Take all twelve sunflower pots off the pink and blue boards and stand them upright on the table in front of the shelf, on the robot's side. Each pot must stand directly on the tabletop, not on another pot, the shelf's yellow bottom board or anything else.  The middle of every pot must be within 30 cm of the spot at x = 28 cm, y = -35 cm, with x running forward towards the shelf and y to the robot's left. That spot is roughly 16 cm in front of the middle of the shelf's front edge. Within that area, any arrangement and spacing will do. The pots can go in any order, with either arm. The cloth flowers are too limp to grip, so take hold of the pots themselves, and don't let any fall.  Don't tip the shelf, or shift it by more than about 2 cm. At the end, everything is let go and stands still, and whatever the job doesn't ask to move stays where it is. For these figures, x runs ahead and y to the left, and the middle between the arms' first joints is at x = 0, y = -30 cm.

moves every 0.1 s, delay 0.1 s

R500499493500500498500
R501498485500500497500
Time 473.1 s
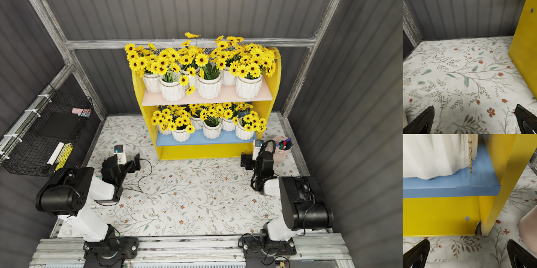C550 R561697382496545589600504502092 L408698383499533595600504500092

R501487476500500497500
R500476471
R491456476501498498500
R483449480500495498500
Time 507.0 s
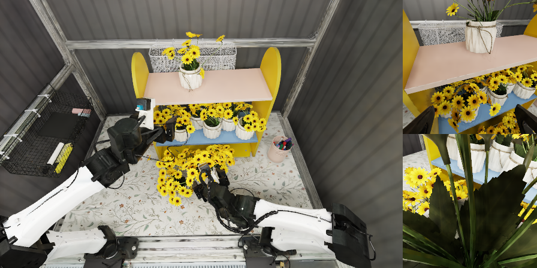C550 R502679341463540584588487546087 L468610374535516592593499464092

R489532500508505520490 L527483552499514504500
R491518504508505522490 L525494542499511503500
R492509505508505523490 L521495533501508501500
R493495505508505523490 L513490520503506500500
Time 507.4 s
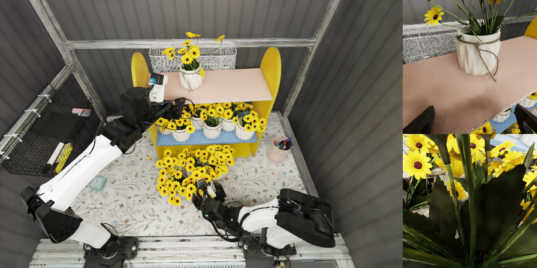C550 R501700339463541584588485546087 L476612392543523588590500456092

R493485505508504523490 L508484513505504499500
R494476505508504521490 L503484508504503498500
R496474504507504518490 L501485504504502498500
R499476503505504515490 L499486502504502498500
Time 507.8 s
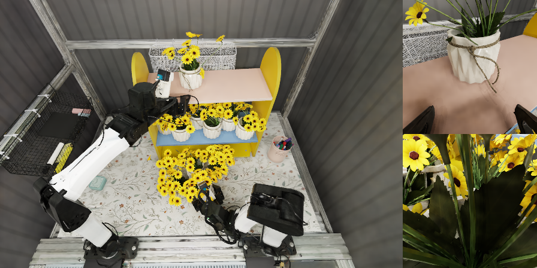C550 R499702340461535585589491545087 L478612395545522587589501454092

R501480502504504512490 L499486501504501498500
R502483501504504510490 L499487501504501498500
R502483501504504510490 L499486501504501498500
R501485500503503509490 L499487501504501498500
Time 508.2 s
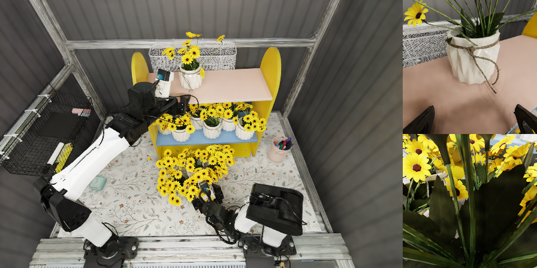C550 R499700341460532586590494544087 L478611395546522586588501453092

R500488500502502507490 L499487500503500499500
R500490500501501505490 L500488499503500499500
R499493500501500504490 L500491499
R499497500 L499498499
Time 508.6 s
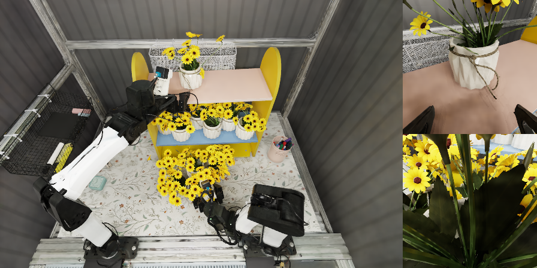C550 R499697341461527588591500541087 L478608395546518587588501453092

L499501499
R500503499
R500504499
R500504499
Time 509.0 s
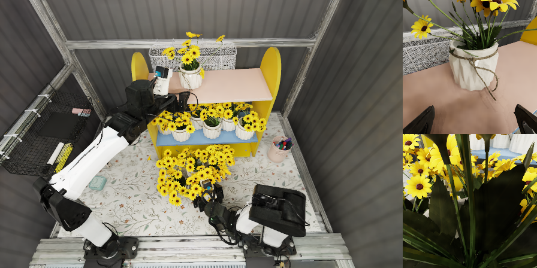C550 R499696341460526588591501541087 L478608395546518587588501453092

R499503500
R499503500
R499503500
R499503500
R499502500
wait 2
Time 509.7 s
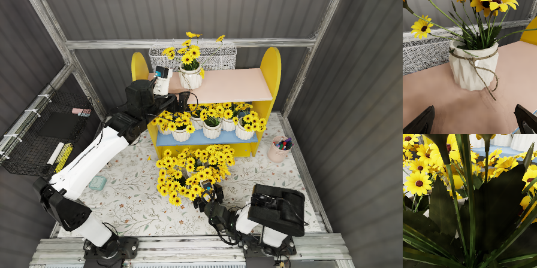C550 R499697341460527588591500542087 L478608395546518587588501453092

hold
hold
hold
hold
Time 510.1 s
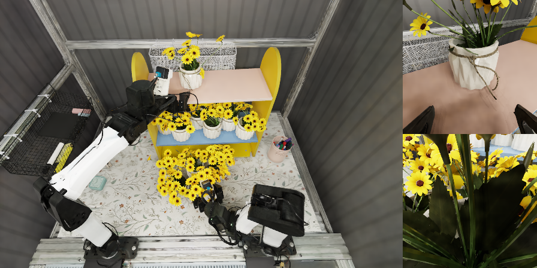C550 R499697341460527588591500542087 L478609396546519587588501453092

hold
R500505500 L503498506
R500510500 L507498513
R500516500 L517497530
R500518500 L527499547
R500514500501500503490 L529507552
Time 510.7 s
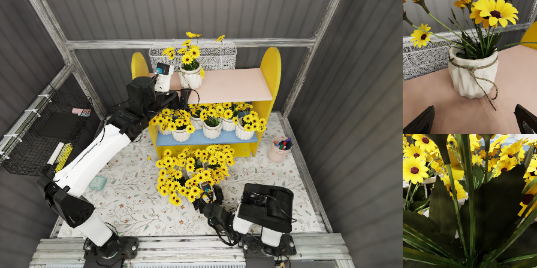C550 R499702340461529587591497542087 L481605399546515587588501453092

R499509500502500504490 L526516548496500502500
R499501501502500506490 L518517535495500503500
R499499501502500506490 L514511527496501502500
R499498501502500505490 L510510519497501502500
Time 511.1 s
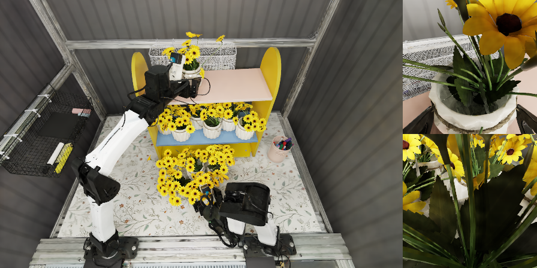C550 R499708340461530587591497542087 L489605413546515588589501454092

R499498500502500504490 L509511516497501502500
R500498500501500503514 L508516512496501502500
R500496500501500502506 L508517511496501502500
R501496501501501502505 L507518510496501502500
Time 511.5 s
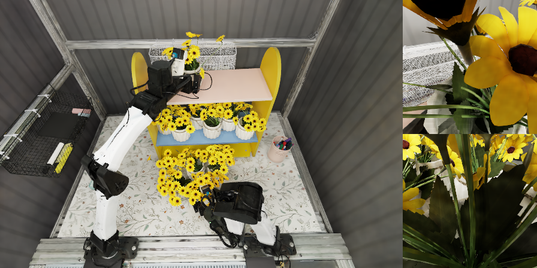C550 R499708340460528587591499542089 L490604417546515588589501454092

L506516510496501502500
R504499496 L506515509497501502481
R506497492 L505515508497501502481
R510489484 L505515507497501502483
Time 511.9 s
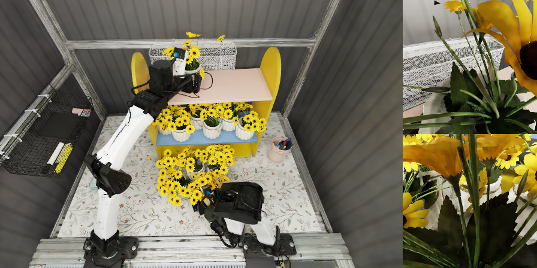C550 R499706341459525588591502542092 L491604418546515588589501454090

R514485477499500496500 L505515507497501502483
R517482474498500495500 L503512504497501502483
R519483475498501494500 L502508501497501502490
R520485481497502491500 L497498492497501502490
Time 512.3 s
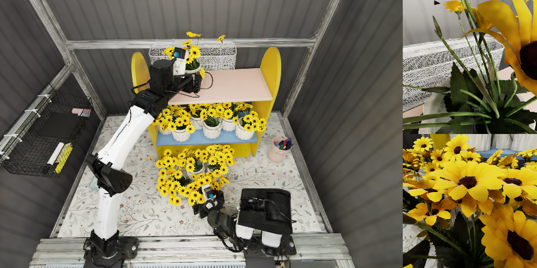C550 R499695334456520587590507544092 L491604418546515588589501454090

R520488486497503487500 L493489484497501502490
R519487491497504485500 L487485472
R515483494497503484500 L481481461
R516481505497503484500 L472481443
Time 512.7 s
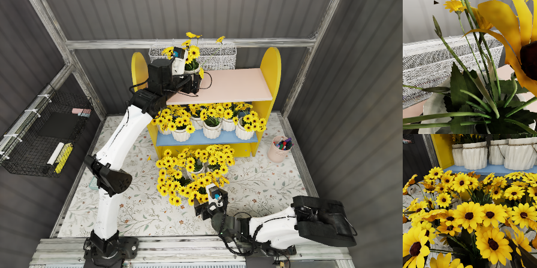C550 R501682330456518588590511543092 L489604415546519587588501453090

R519481515497504484500 L466479432
R522489537496506483500 L462478423503500498490
R523494556495506484500 L462476419505500497490
R521501570494505486500 L461484423506502496490
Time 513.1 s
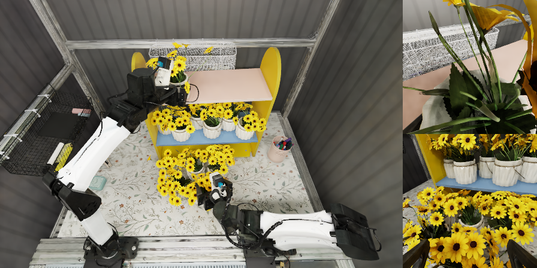C550 R509669341467521592594508532092 L476604392546526585588502452090

R515503573493502489500 L459492429507503495490
R506504567493499492500 L459511445507507495490
R501499562495497495500 L463530459506511496490
R498494549497496499500 L467548478506514496490
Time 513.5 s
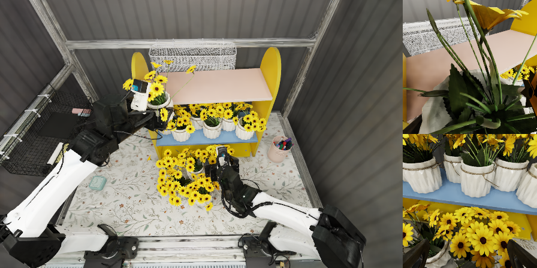C550 R517671363480530593598500521092 L463610373548526584586501450090

R498490541499497500500 L475548487509518494490
R496494528499497500500 L481541490513522492490
R497497520499497500500 L485532489517525491490
R497499511 L487526489521527491490
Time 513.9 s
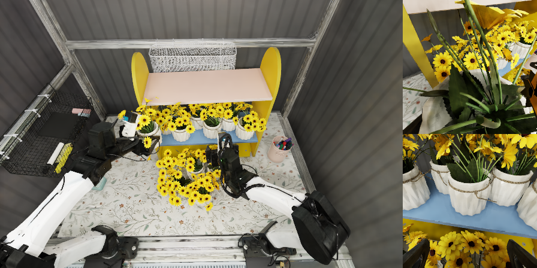C550 R518669376481531593598500520092 L448643370555536575582493443090

R497499505 L488525488522528492490
R496499502 L490523489523527494490
R497499502 L492524490522527496490
R498499502 L497512491521523497490
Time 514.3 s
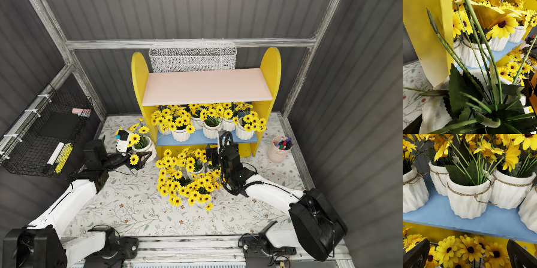C550 R518669378480531593598501521092 L439665368569530566571487431090

R498499502 L501500491520520498490
L506483493520515499490
R500502500 L509477494518512500490
R501504500 L508479494514509500490
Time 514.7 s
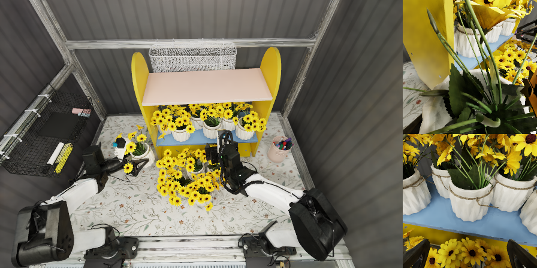C550 R517668379479531593598501522092 L436671367578523559562492422090

R501504499 L507483495511507500490
R501503499 L506485496509506499490
R500502499 L505486496508505499490
L504488497507504500490
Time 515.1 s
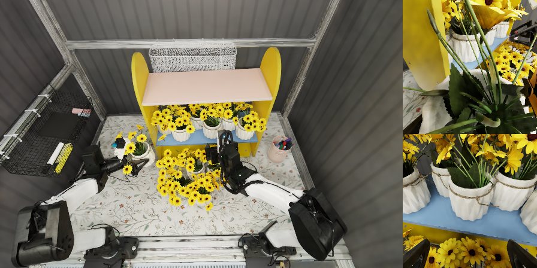C550 R517669379479532593598501522092 L437670367580520557559495419090

L503492497505502500490
L501495498503501500490
L501497499
L500498500
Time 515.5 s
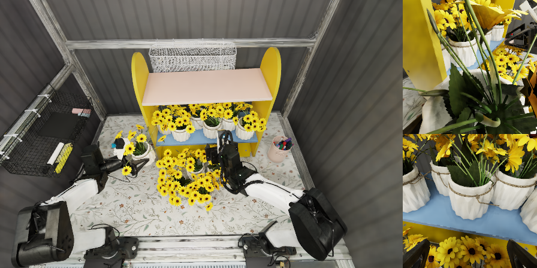C550 R517669378479532592598501522092 L437667366581517556557499418090

hold
hold
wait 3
R499500505498501499500 L500508500
R498501510495501499500 L500515500
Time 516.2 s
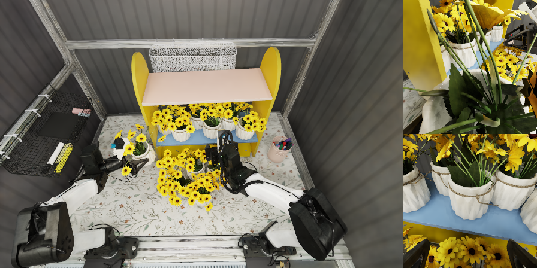C550 R517669379479532592598501522092 L438667366581517556556500417090

R496503523489502498500 L500534500
R495508532483503497500 L499549502
R496512536480504496500 L499561503
R496518532478504496500 L499561504
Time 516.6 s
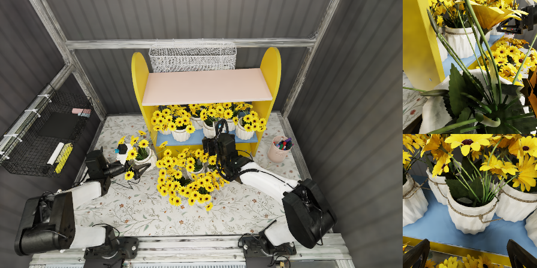C550 R514666388481539590598501520092 L438679365582519555556496417090

R498522526480503496500 L498549505506499501490
R500522523482502496500 L498539506509499501490
R502521519486502497500 L498526506511499502490
R502517519490501498500 L498521506510500502490
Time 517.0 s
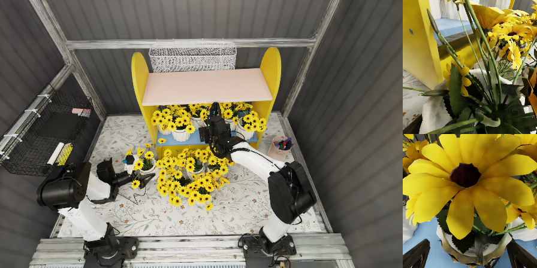C550 R512667399485553584598501518092 L438699364582521554556492418090

R501514516494501499500 L498515504508500501490
R500511514495501499500 L498514503506499501490
R500510510496500500500 L499512503505500500490
R500508508 L499510503504500500490
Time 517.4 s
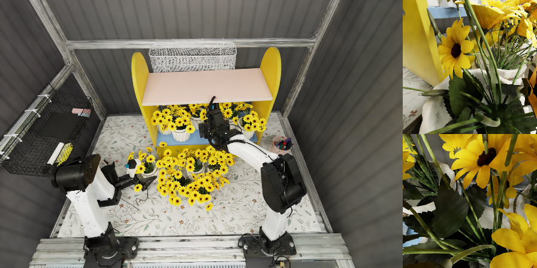C550 R512669405486557581599500516092 L438705365582518555556497417090

R501507505498500500481 L498510503
R501507503498500500481 L498512501
R502507501498500499483 L498512500497498500514
R502507501498501499483 L498512500495498500500
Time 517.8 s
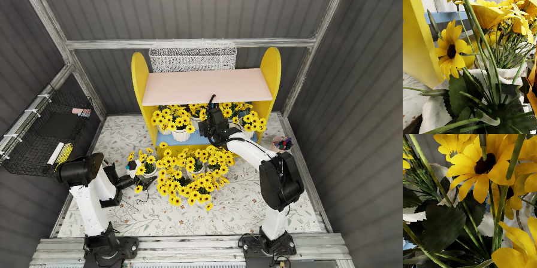C550 R511669407486557581599501517090 L439705366583515555555503416090

R502507501498501500483 L498512500495498500500
R502507501 L497513500494498500500
R502507500 L497513500494498499500
R502507500 L498513499494498499500
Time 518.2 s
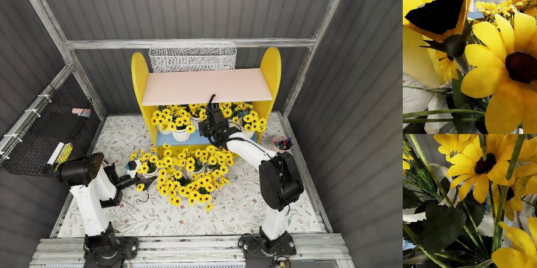C550 R511669407486557581599501517090 L439705366583514555555504416091

R502502500 L498512499494498500500
R502497499 L499506500496498500500
R503492490 L495499498
R504487481 L491493495
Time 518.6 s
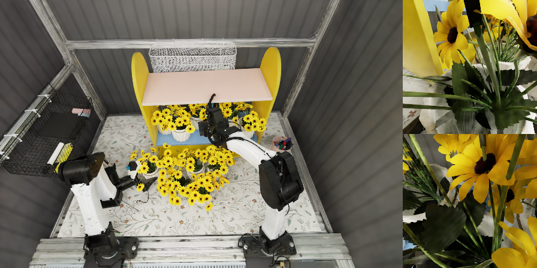C550 R511669407486558580599501517090 L438708366582517555556500417092

R508485459 L485483489
R512483438 L481474484
R516480421 L481467481502503500500
R515477418 L484467479500504500500
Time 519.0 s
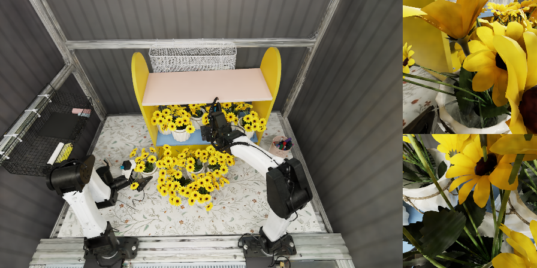C550 R515669392487562577599500517090 L430701364579517559560501420092

R523477432505501501490 L492465478498505499500
R534477448506502502490 L498464479495506498500
R552480470508503503490 L504462483494505497500
R566484484508502503490 L506461487494503496500
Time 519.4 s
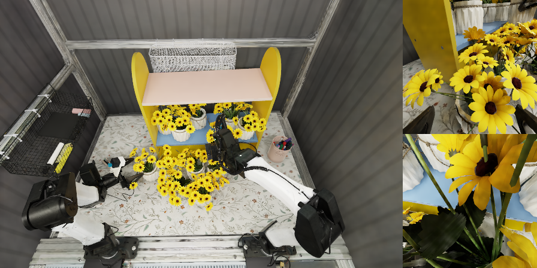C550 R523668372486564575598500519090 L426686361578516560560506420092

R566497494508500502490 L516466491493495496500
R555507498508496502490 L523469497492488497500
R531526501508492502490 L530477504492481498500
R515536505510491502490 L528486509492476498500
